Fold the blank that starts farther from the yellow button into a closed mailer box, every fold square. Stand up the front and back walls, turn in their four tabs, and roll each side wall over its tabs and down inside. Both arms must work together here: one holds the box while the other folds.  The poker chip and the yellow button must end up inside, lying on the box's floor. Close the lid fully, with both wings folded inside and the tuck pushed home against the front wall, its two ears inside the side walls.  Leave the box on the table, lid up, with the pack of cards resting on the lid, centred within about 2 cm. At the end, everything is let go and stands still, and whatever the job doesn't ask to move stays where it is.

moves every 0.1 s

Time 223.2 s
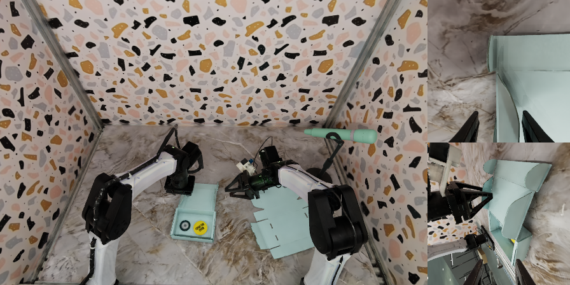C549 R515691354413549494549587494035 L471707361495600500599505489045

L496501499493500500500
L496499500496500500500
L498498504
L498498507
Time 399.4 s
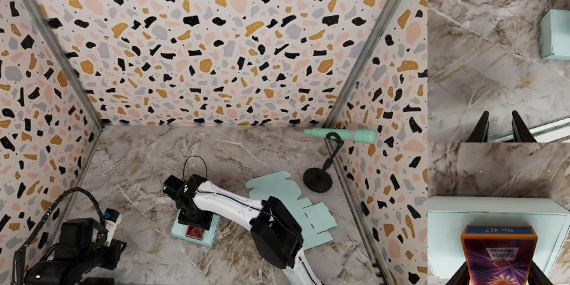C549 R488705329500600498597499476060 L430689309520585549597491477024

R495502506
R496502505
R496502505
R497502504
R497502504
R497502504
R497502504
R497501504
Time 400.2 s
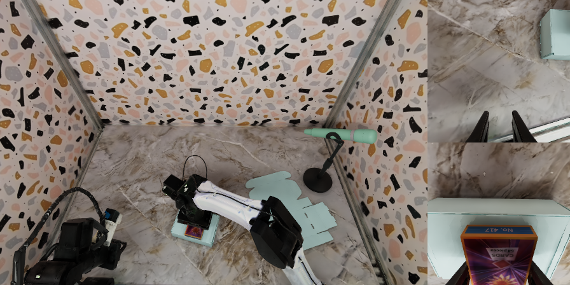C549 R487705329499600499597501475060 L430689309520585549597491477024

R498501502
R499501502
R499501502
R499501502
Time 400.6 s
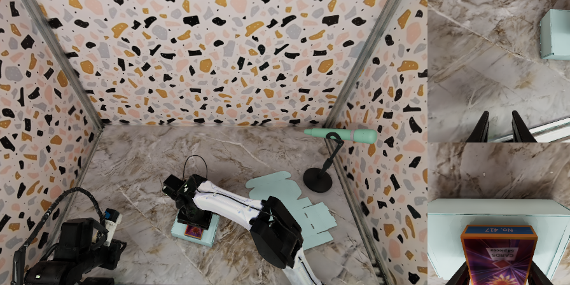C549 R487705330499600499597501474060 L430689309520585549597491477024

R499501502
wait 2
R499501501500500499519
R500501501500500500519
R500500501500500500513
